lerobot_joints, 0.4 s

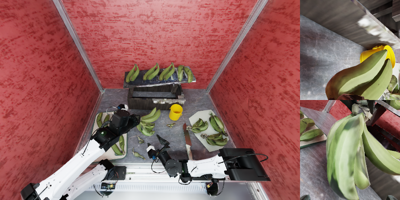R joints 89 89 25 55 58 -27, 149 32 167, 85 52 -8, 46 -67 58, 70. L joints -34 54 47 -27 -3 -56, 268 133 230, 71 -42 -56, 9 -74 67, 25. Camera -51 59 797, 63 -1 -77, 0 -100 1
{"right_j1.pos": 89.4, "right_j2.pos": 88.8, "right_j3.pos": 24.9, "right_j4.pos": 54.9, "right_j5.pos": 57.8, "right_j6.pos": -27.1, "right_grip.pos": 78, "left_j1.pos": -33.8, "left_j2.pos": 54.3, "left_j3.pos": 47.2, "left_j4.pos": -26.6, "left_j5.pos": -2.5, "left_j6.pos": -56.2, "left_grip.pos": 27}

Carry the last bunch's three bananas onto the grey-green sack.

{"right_j1.pos": 89.6, "right_j2.pos": 89.3, "right_j3.pos": 24.5, "right_j4.pos": 55.7, "right_j5.pos": 56.6, "right_j6.pos": -27.2, "right_grip.pos": 78, "left_j1.pos": -33.8, "left_j2.pos": 54.3, "left_j3.pos": 47.2, "left_j4.pos": -26.6, "left_j5.pos": -2.5, "left_j6.pos": -56.2, "left_grip.pos": 15}
